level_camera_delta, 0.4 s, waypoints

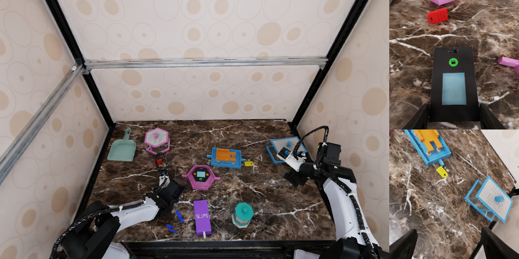R 383 709 431, -22 77 60, 64 -36 69, 81. L -137 863 406, -14 72 68, 99 3 16, 59. Camera 907, -1 74 67, 100 1 0

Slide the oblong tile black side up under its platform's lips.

R500500500500500500500 L506489507503499498458
